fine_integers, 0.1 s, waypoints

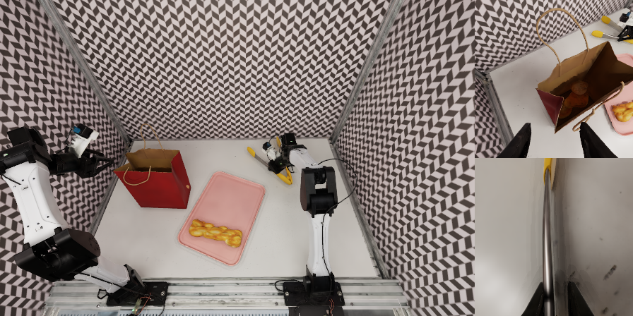R 531 -212 20, 34 34 -87, 68 -73 -2, 25. L 339 390 336, 66 -41 -63, -53 -85 -1, 49. Camera -104 -58 878, 63 1 -78, 0 -100 -2
53092,-21185,1971,-26639,-10385,-6756,2451,33931,39035,33558,25377,-7378,12128,4886

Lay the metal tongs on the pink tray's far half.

52903,-20806,1728,-26754,-10365,-6645,1649,33955,39104,33518,25359,-7537,12198,5010
